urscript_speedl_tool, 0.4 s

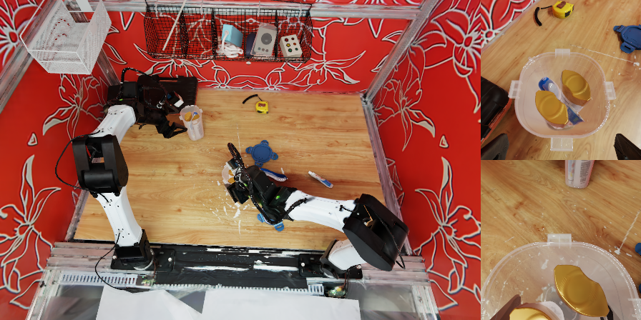R -12 814 368, -53 61 59, 74 1 67, 70. L -224 785 600, 69 63 34, 44 0 -90, 92. Camera 908, 1 88 48, 100 -1 0

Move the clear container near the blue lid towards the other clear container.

speedl(in_tool([0.000, 0.002, 0.001, 0.00, 0.00, 0.00]), a=5) # right
rq_move(94) # right
speedl(in_tool([0.000, 0.000, 0.001, -0.01, -0.01, 0.00]), a=5) # left
rq_move(1) # left
